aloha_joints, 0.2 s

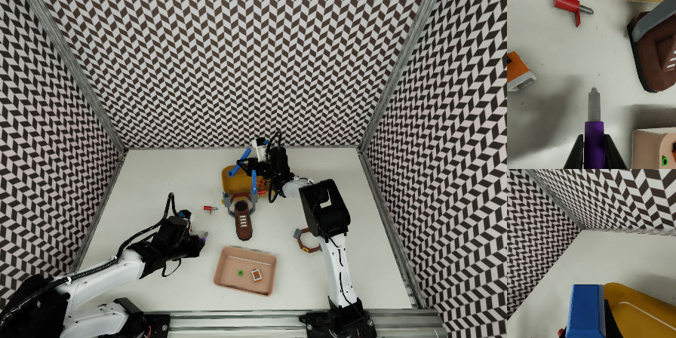R joints 18 132 86 32 -39 30, 543 -5 132, 51 84 -20, 60 -51 -62, 12. L joints -33 69 26 -10 3 -33, 241 135 58, 47 -39 -79, -12 -92 38, 18. Camera -114 -56 892, 63 0 -77, -1 -100 -1
[-0.572, 1.198, 0.461, -0.167, 0.059, -0.572, 0.19, 0.317, 2.304, 1.509, 0.560, -0.678, 0.516, 0.13]

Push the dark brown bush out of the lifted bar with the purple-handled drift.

[-0.419, 1.346, 0.650, -0.211, 0.294, -0.537, 0.00, 0.317, 2.304, 1.509, 0.560, -0.678, 0.516, 0.00]
